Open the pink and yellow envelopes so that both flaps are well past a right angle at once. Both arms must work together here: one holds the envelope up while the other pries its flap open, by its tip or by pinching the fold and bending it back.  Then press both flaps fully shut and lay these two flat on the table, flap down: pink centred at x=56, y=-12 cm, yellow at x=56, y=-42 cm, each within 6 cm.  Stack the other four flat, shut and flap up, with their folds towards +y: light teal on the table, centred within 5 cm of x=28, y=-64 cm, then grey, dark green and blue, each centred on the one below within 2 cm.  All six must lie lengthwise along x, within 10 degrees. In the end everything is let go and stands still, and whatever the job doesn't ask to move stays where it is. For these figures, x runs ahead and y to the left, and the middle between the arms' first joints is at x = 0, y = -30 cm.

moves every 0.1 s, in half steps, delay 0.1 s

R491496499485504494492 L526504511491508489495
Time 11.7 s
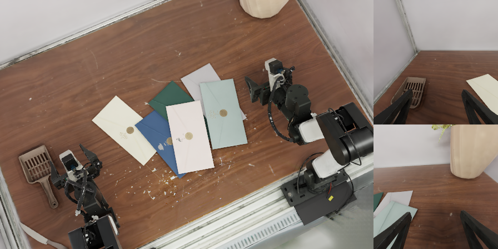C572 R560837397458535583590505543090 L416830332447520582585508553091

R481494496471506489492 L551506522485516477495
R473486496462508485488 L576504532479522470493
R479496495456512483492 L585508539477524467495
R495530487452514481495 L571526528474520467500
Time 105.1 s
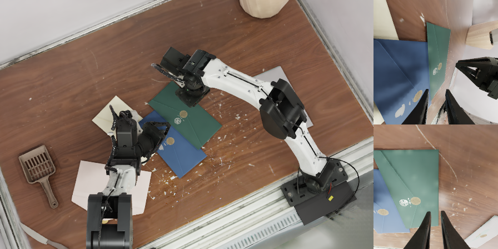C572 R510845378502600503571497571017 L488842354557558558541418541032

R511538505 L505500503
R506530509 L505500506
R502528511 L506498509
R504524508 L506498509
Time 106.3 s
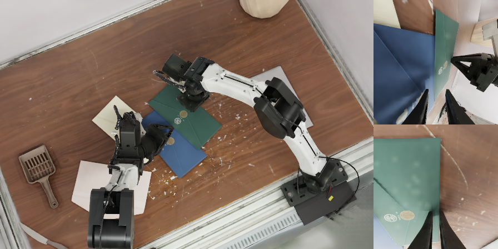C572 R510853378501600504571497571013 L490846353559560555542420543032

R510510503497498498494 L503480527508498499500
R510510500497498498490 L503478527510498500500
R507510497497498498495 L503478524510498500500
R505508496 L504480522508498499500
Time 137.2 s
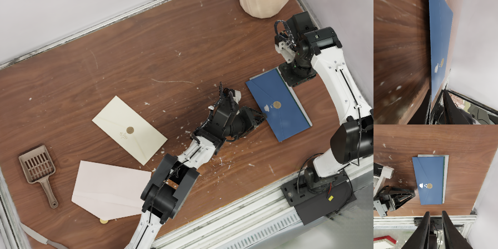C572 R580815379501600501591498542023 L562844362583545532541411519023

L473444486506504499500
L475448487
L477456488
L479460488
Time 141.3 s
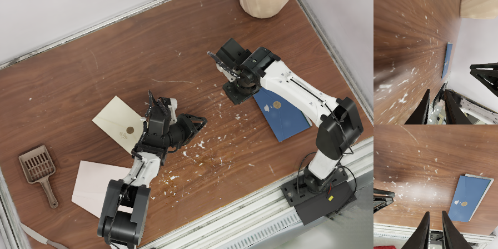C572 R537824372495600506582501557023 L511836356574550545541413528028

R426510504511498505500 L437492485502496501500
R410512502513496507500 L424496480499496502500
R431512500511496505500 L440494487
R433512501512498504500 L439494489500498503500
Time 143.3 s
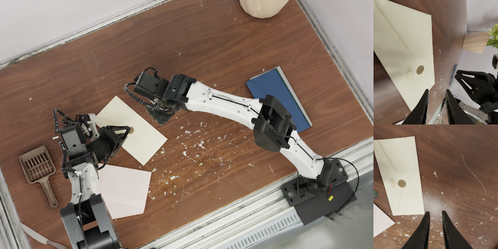C572 R480838365483597516569501572023 L453837351557556560540417538032

R456522493508498499500 L452518488
R456518496510498500500 L452520488495500497500
R460520494508498499500 L451516492497498498500
R467520491507498497500 L463510493
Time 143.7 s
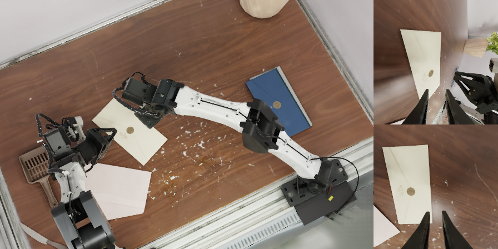C572 R474839364481597517568500573023 L445840349556557561540418541032

R476516495507498497500 L478508496
R487512498507500497500 L482506497498502496500
R496508499507500497500 L487508498
R497506498506500499500 L485506497498500496500
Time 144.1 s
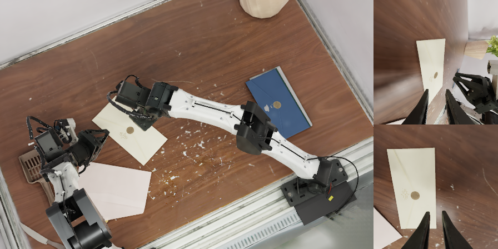C572 R471841364482597517567500574023 L441841349555557561540418541032

R496506499 L487506498
R496506499 L484506498498500496500
R494506498 L486506500
R495506497 L490506500
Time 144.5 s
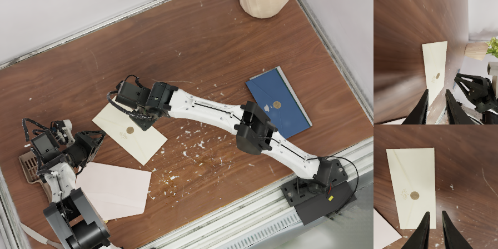C572 R471841364482597518567499574023 L438841349554558562540418541032

R497506498 L496504499
R498508499
R500506503
hold
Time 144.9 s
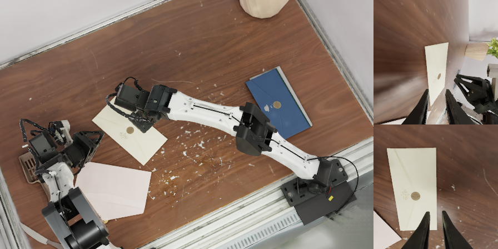C572 R471842363482596520567498574023 L438841348554558562541418541032

hold
hold
hold
hold
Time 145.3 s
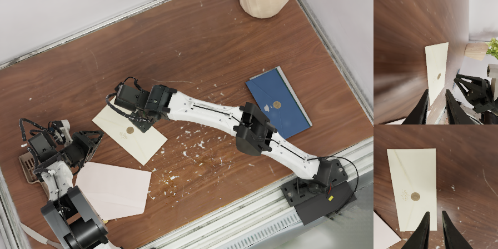C572 R470841364482596520567498574023 L438842348555557561539418542032

hold
hold
hold
R503518502498500499495 L500504503
R503534502498500499495 L502506504
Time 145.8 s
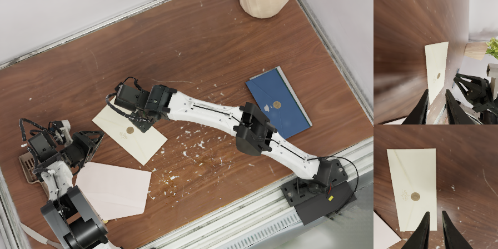C572 R471843364482596520567497574020 L438842348556557560539418542032

R505550503500500497491 L504508505
R500552503500498500494 L504508508
R494540505 L507510510
R491532506 L507512510
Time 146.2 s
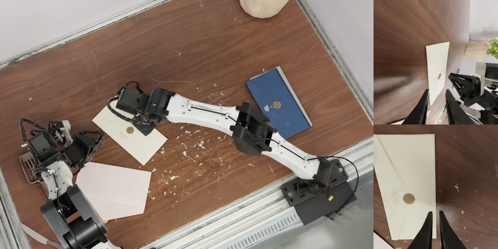C572 R472851363484597519567496574013 L438843349556557561539418542032

R488520506503498507500 L507512510
R491518506 L511514508
R495512504 L514516508
R495508504 L513516507
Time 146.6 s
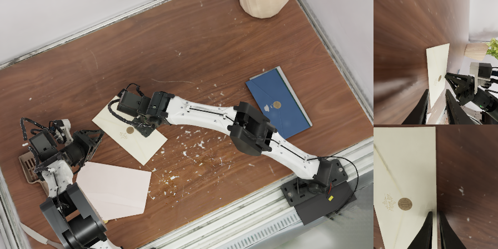C572 R471853363483597519567497574013 L438843350555556561539417541032

R497508505 L514518505
R497508505 L513520502
R497508505502498501493 L512518501
R497508505502498501493 L513518499494496501500
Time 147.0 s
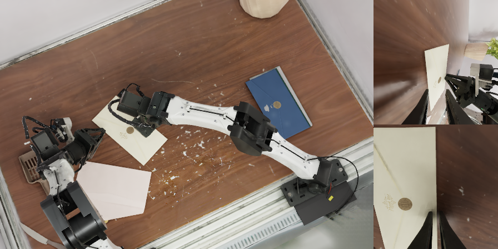C572 R471853363482596519567498574009 L438844351556556562539417540032

R499508504500498500491 L513518499494496501500
R502510501 L513516499494496501500
R501508498 L522518514
R502506497 L533522529
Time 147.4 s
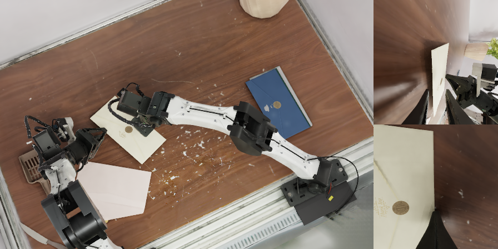C572 R470853364481596521567497574000 L440845352555556562539417540032

R502506497 L537522531
R502506497 L531520529494496501500
R502506497 L512500518496494502488
R502506497 L501482513499494502488
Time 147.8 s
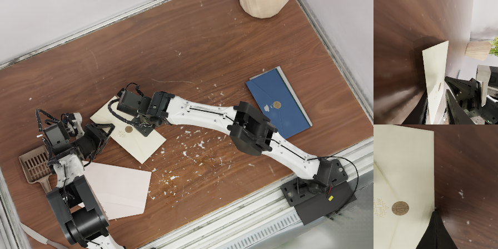C572 R470853364481596521567497575000 L445847356557557560538418542024

R504500498 L497472510500494503480
R504494498 L500466510500496503487
R509482501498500499514 L503464510502496504485
R513468502500500497507 L506460512502496504492
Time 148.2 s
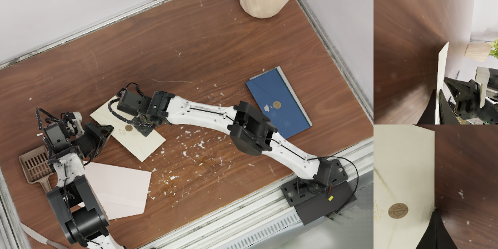C572 R471853364481596520567497574002 L445845357558556560537417541005

R532452510500500497508 L506460509501496506500
R547434514 L502476501494492505500
R555416512513494502508 L502470494494492505500
R560398513525492506505 L503458490495494507500
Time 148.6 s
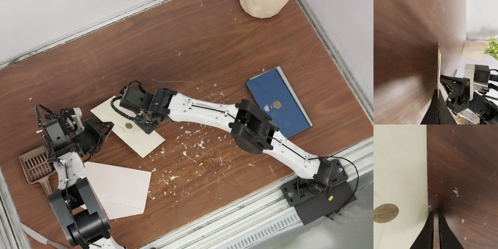C572 R479853366487597518566495575013 L446841357557555561537417541002

R545380503542486513506 L501460491497494505499
R524362500555482522500 L502464497499496504499
R514358488563480525506 L500472500501496506499
R508362479566480528500 L499476502501496506499
